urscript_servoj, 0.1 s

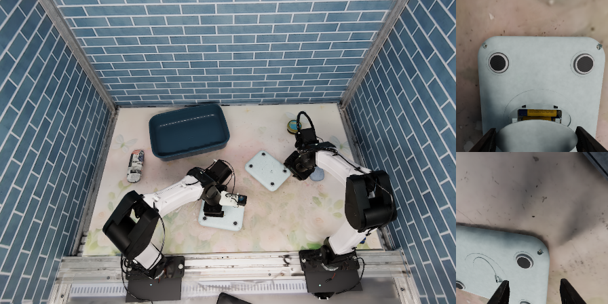R joints 10 98 62 -40 -9 58, 339 -223 53, 20 19 -96, -71 -65 -28, 42. L joints -43 94 57 -44 13 56, 200 67 51, -4 -27 -96, -98 18 -1, 66. Camera -112 43 980, 51 -1 -86, -4 -100 -1
servoj([0.1733, 1.7143, 1.0822, -0.7025, -0.1541, 1.0083]) # right
rq_move(139) # right
servoj([-0.7511, 1.6485, 1.0029, -0.7636, 0.2312, 0.9765]) # left
rq_move(73) # left

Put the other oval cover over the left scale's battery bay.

servoj([0.1728, 1.7124, 1.0833, -0.7084, -0.1549, 1.0092]) # right
rq_move(136) # right
servoj([-0.7602, 1.6692, 0.9786, -0.7379, 0.2124, 0.9784]) # left
rq_move(83) # left
